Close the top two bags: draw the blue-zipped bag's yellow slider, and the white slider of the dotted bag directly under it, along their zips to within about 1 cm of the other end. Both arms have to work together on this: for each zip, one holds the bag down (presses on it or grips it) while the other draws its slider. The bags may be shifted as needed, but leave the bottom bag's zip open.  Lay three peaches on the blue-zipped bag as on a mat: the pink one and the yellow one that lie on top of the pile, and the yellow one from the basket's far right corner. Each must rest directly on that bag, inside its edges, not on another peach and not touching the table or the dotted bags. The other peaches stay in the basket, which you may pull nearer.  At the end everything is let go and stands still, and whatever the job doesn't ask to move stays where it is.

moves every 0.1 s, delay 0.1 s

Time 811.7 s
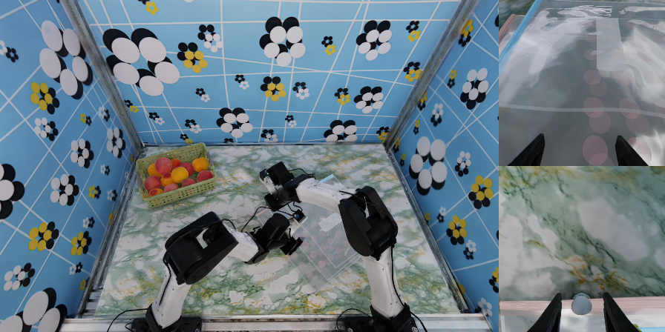C550 R521721384474588539583501555039 L541717353570555546556499417069

L495511495497500504500
L495511495497500504500
L495511495497500504500
R500499501500500500470 L495511495497500504500
R500499500500500500470 L495511495497500504500
R500499501500500500484 L495511495497500504500
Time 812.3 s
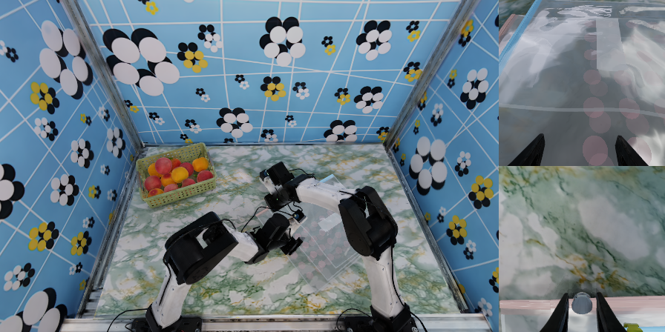C550 R521721383474589538583501555022 L541717353570555546556499417069

R500499501500500500492 L495511495497500504500
R500499501500500500492 L495511495497500504500
R500499501500501500492 L495511495497500504500
R505498503 L496511495497500504500
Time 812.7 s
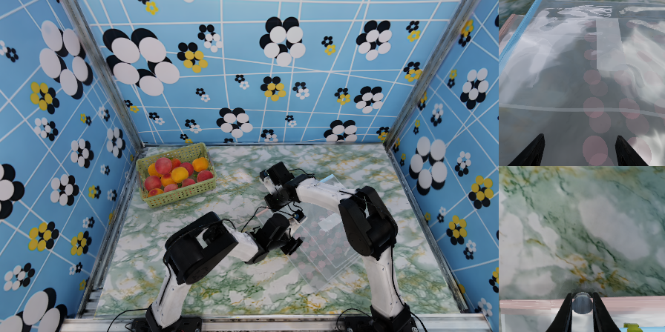C550 R521721383474589538583501556019 L541717353570555546556499417069

R509496507 L496511495497500504500
R513495509 L495511495497500504500
R516494511 L495511495497500504500
R520494514 L495511495497500504500
R522494515 L495511495497500504500
R522494515 L495511496497500504500
